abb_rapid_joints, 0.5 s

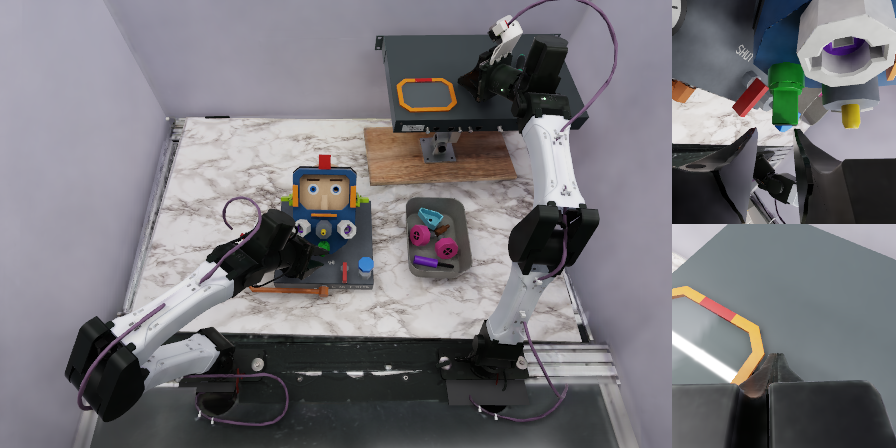R joints -6 115 121 -23 -39 -13, 565 -263 346, 81 55 -23, 57 -82 3, 0. L joints -40 62 41 -27 3 -97, 213 77 144, 48 -46 -74, 65 -38 66, 30. Camera -164 42 956, 49 -1 -87, -1 -100 1
T_ROB_R: MoveAbsJ [-5.8,114.5,120.5,-23.0,-38.6,-13.4], vmax, fine, tool0;
T_ROB_R: g_MoveTo 0.0;
T_ROB_L: MoveAbsJ [-40.0,61.6,41.1,-27.1,3.4,-97.4], vmax, fine, tool0;
T_ROB_L: g_MoveTo 30.3;

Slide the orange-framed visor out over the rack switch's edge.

T_ROB_R: MoveAbsJ [-5.8,114.3,118.5,-25.0,-38.6,-13.1], vmax, fine, tool0;
T_ROB_L: MoveAbsJ [-40.7,60.7,42.8,-29.0,3.6,-98.4], vmax, fine, tool0;
T_ROB_L: g_MoveTo 29.7;
